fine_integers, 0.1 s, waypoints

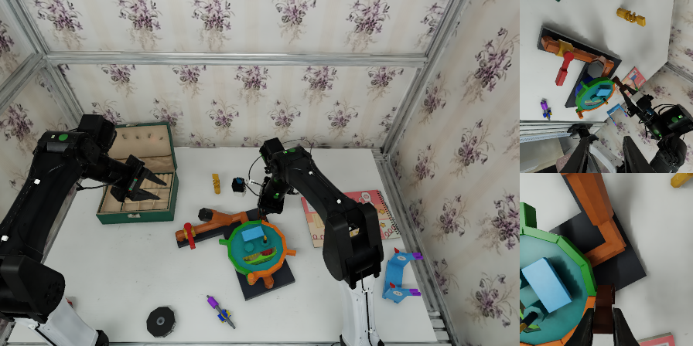R 386 -86 116, 5 30 -95, 99 -16 0, 16. L 343 180 265, 18 -62 -76, 71 -45 54, 31. Camera -113 -62 867, 65 -1 -76, 0 -100 2
38573,-8573,11557,-22260,-18987,-3457,1630,34335,18010,26465,22145,10299,-1330,3103

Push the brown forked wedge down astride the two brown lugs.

38508,-8601,9359,-22399,-18995,-3308,0,34303,18011,26389,22142,10350,-1392,3092
